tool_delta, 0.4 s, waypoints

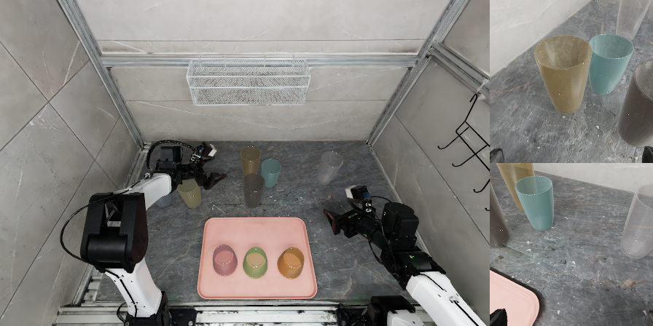R 300 627 337, -38 45 81, 91 1 42, 92. L -104 637 510, 79 39 48, 51 2 -86, 92. Camera 800, 0 77 64, 100 0 0

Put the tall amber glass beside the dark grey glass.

R500500500500500500500 L474463581463501512501
